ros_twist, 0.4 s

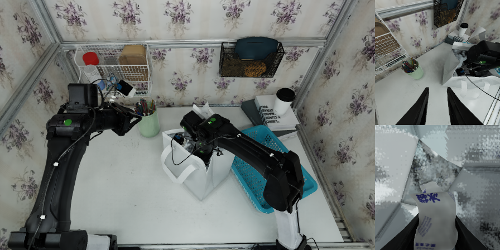R 328 -26 154, 26 2 -97, 90 -37 23, 51. L 342 201 369, 63 -56 -54, -66 -75 1, 30. Camera -145 35 886, 65 -1 -76, -1 -100 0

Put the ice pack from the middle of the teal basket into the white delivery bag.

right_twist: {linear: {x: -0.004, y: 0.000, z: -0.031}, angular: {x: -0.01, y: 0.00, z: -0.02}}
right_gripper: {position: 0.044}
left_twist: {linear: {x: 0.000, y: 0.000, z: 0.000}, angular: {x: 0.00, y: 0.00, z: 0.00}}
left_gripper: {position: 0.030}
